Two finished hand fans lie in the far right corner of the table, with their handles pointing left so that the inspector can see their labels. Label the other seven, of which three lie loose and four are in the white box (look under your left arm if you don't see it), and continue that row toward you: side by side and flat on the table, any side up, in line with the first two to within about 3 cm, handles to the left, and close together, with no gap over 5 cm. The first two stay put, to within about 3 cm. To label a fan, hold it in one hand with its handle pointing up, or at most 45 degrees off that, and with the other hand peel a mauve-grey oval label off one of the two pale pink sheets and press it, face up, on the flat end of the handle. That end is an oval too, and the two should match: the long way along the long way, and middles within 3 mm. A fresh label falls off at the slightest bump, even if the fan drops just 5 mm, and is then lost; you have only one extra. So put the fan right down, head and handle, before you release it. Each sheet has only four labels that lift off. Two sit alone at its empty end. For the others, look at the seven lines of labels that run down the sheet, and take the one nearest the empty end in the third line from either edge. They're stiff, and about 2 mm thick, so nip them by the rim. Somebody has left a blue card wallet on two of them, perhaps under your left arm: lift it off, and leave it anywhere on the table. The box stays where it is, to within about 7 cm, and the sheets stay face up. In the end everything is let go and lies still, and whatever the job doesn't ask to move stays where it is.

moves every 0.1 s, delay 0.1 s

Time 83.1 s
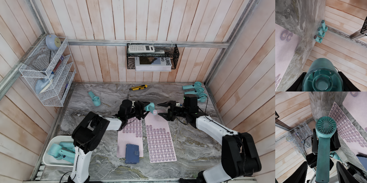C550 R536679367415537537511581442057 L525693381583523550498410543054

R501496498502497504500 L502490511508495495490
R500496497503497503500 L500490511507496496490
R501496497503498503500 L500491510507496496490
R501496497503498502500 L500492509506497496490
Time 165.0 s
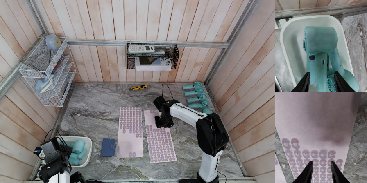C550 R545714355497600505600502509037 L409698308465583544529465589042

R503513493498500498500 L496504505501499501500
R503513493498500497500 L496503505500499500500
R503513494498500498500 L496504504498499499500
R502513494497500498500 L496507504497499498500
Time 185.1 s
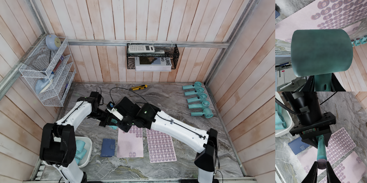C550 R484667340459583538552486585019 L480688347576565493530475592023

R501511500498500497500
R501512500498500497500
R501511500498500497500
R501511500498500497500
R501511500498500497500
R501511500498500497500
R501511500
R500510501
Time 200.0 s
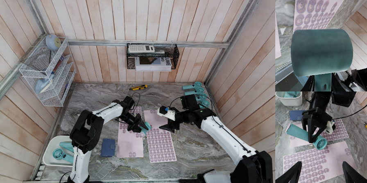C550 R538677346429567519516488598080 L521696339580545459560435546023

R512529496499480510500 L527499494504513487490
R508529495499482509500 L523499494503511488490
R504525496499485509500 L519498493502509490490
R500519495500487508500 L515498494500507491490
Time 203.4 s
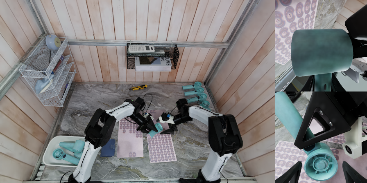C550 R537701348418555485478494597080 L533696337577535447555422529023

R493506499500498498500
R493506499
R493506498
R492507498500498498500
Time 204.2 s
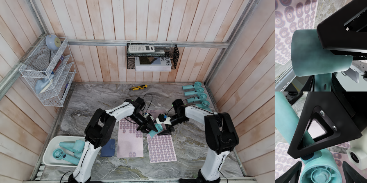C550 R534704347419555482475495597080 L533696337577535447555422529023

R498503500
R498503500
R498503500501499498460
R498503500500499498460
R499503500500500498460
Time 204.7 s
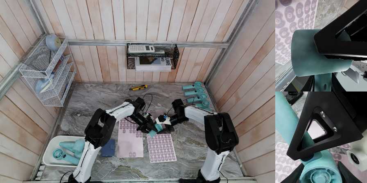C550 R533704347419555481474495597053 L533696337577535447555422528023

R499503501501500498460
R500503500501500498460
R500502500501500498460
R500502500
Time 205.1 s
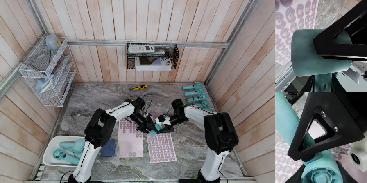C550 R533704347419556481474495596053 L532696337577536447555422528023

R500502500
hold
hold
hold
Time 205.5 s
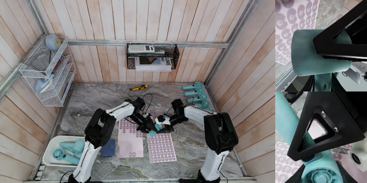C550 R533704347420557482474495596053 L532697337577536448556422528023

L501498499
L501498499
L500498499
L500498499500500499528
L500498499500500500528
L500498499500500499524
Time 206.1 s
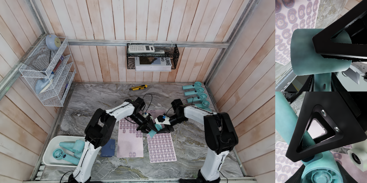C550 R533705347421558482474494596053 L533697337577536447556422529038

R500496498498500503490
R501495497497501504490 L497500503
R500495497497500504490 L497501503
R500495497497500504490 L489497508501497500500
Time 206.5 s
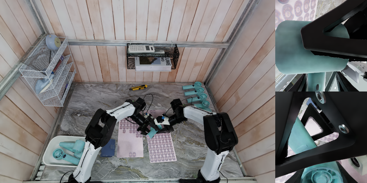C550 R533706348422560482473494596053 L533696336577535446555422529050

R498494497498500504490 L481493513501494500500
R498495498498500504490 L470489517501490502500
R499496500 L461484520502487502500
R500498500 L463481518504487502500
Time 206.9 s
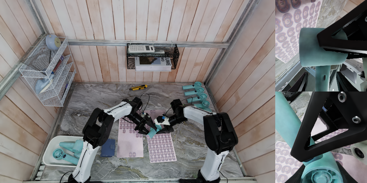C550 R533705347421558481473495596053 L528696339580535451554423533050

R510499502500502498490 L462484509505486507500
R520499504501505494490 L461491500504485513500
R519500504501505494490 L470498497503488513500
R528499505502506490490 L472500499503487513500
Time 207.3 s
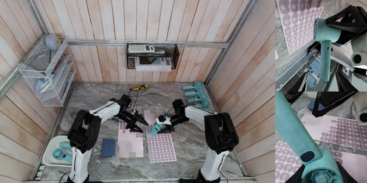C550 R535705347420557482477497597053 L516690341584539463553425540050

R536498505503507486490 L471504501503487514500
R542498506503508484490 L468507498502486515500
R547498507503510482490 L466503500503485515500
R548500505503510481490 L466502499503485515500
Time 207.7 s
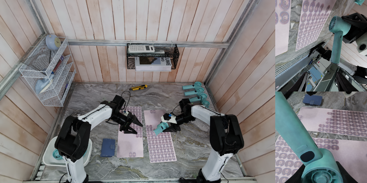C550 R545704350423562490485498599053 L508689339583548473555430545050

R549501505502509480490 L465503499502485516500
R551501505502510479490 L464504498502485516530
R552501505501510479490 L463506497501485517530
R552499507502510479490 L462507495500485517516
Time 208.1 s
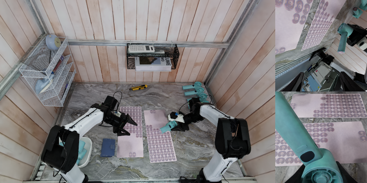C550 R559703352431572498497499600053 L499687338581557485556434551071

R553497508502510479490 L461507495500485517500
R554496510503510478490 L461507494499484518500
R553495510503510478490 L461508493499484518500
R554495510503510478490 L460508492499484518500
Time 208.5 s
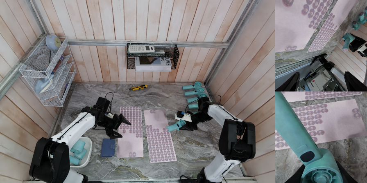C550 R573704354442581505508500600054 L489686336575566497555440558079

R555494510502511478490 L459508492498484518500
R556494511502511478490 L458508492498484517500
R557493510502511478490 L458508491498484517500
R557493510502512477490 L458509490498484518500
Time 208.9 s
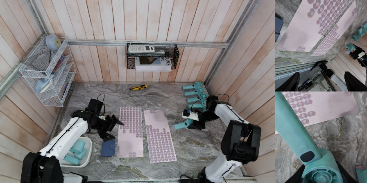C550 R587703356455589511519497598054 L479684334566575508553446565079

R557493510501512478490 L459508490498484518500
R558493510501513477490 L458508490498484518500
R559493511501513477490 L457508490497484518500
R559495510501513477490 L457509489497484518500
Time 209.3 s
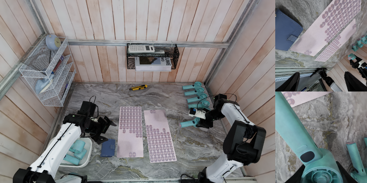C550 R601702358470594516529493595054 L470683332555582517550451572079

R560496512501513477490 L457508489497484518500
R562497513501513477490 L456508488497484518500
R563498515500514477490 L456507489497484517500
R561508515498513479490 L452507487497482519500
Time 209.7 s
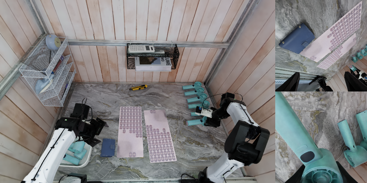C550 R615701360486597519538488592054 L459683330542587524544457579079

R558516516497512480490 L448507486497481520500
R546515513497509483490 L457507487497485518500
R533517511497506486490 L455506487497484518500
R524516511497504489490 L452506485496482519500
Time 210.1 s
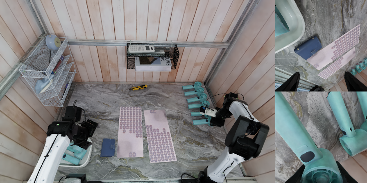C550 R627707362497599515545488589054 L449682327528592529537462585079

R520510511499503491490 L458506488497485517500
R518505510500503491490 L457505487497485518500
R516499508501502491490 L458506486496485517500
R516496508501502490490 L458506487496485517500
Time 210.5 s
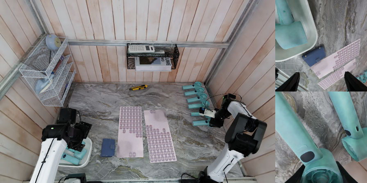C550 R628711363497599512546490588054 L439682325513594532529466589079

R516496507501502490490 L462510487494487515500
R516496507501502491490 L468513488493489513500
R515496506501502492490 L472515489492490511500
R511498504501502494490 L476515490492492510500
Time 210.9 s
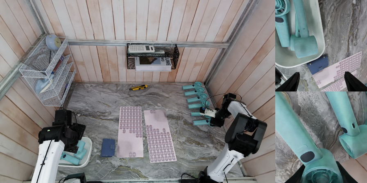C550 R630710364501599513546488588054 L431683322502595530522470593079

R506500501500501496490 L480512492494494509500
R503501499 L484512493494495508500
R500502498 L486512495494496507500
R499502498 L487513496494497506500
